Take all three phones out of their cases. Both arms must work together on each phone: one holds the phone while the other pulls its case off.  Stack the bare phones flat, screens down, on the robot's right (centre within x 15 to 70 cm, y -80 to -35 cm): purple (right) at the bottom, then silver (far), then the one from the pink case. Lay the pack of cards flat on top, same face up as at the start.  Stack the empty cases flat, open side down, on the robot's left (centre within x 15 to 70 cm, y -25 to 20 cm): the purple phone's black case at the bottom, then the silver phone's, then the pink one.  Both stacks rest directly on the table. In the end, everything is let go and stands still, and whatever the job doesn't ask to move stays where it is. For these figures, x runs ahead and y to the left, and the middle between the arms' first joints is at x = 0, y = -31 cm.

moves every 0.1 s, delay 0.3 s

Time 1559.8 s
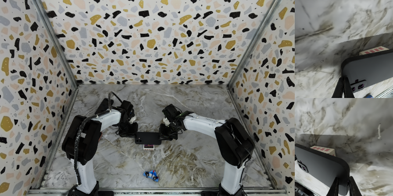C549 R520710358458591504590543490016 L485712360538592498592462494001

R495511496 L506507497498500496499
R495511496 L506506497498500496499
R495511496 L507506497498500496499
R495511496 L507506497498500496499
R495511496 L507506497498500496499
R495511496 L506506497498500496499
R495511496 L506506497497500496499
R495511496 L507506497497500496499
R495511496 L507506497497500496499
R495511496 L506506497497500496499
R495511496 L506506497498500496499
R495511496498499502509 L506506497497500496499
R495511496 L507506497498500496499
R495511496 L507506497498500496499
R495511496 L506506497497500496499
R495511496 L506506497497500496499
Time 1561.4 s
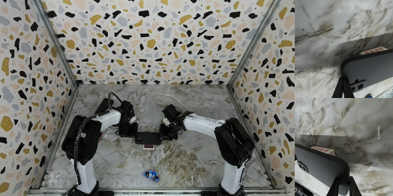C549 R520710358458590505590543490017 L485712360539592499592461494001

R495511495 L506506497497500496499
R495511496 L506506497497500496499
R495511496 L507506497498501496499
R495511496 L506506497498500496499
R495511496 L506506497497500496499
R495511496 L506506496497500497499
R495511495 L506506497498500497499
R495511495 L506506497497500497499
R495511495 L506506497497500497499
R495511496 L506506497498500497499
R495511496 L506506497497500497499
R495511495 L506506497497500497499
R495511495 L506506497498500497499
R495511495498499502519 L506506497498500496499
R495511495498499502519 L506506497497500497499
R495512495498499502511 L504507496497500498499
R495510495 L497510494497500502500
R502507495 L480517495496497511500
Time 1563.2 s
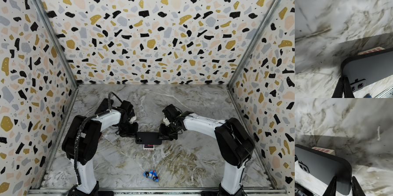C549 R520710358457590505590543490029 L486712361542591499591458493000

R508506496497501497500 L472521497496496515500
R510506496497501496500 L471521497496496515500
R510505497498501496500 L473518497497496515500
R509505496498501496500 L478513498499497513500
